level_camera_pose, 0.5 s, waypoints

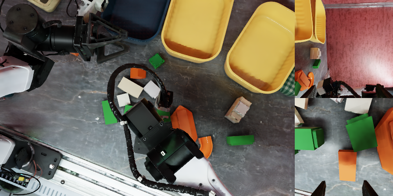R 27 680 2, -9 99 11, 98 11 -16, 48. L -42 547 201, 100 -1 -6, -1 -100 1, 81. Camera 743, 2 99 15, 100 -2 0
R507670250491599511598511484048 L489637300600499494499400501081

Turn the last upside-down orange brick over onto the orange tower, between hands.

R507682250501600500599499483048 L490637300600500495500400501082
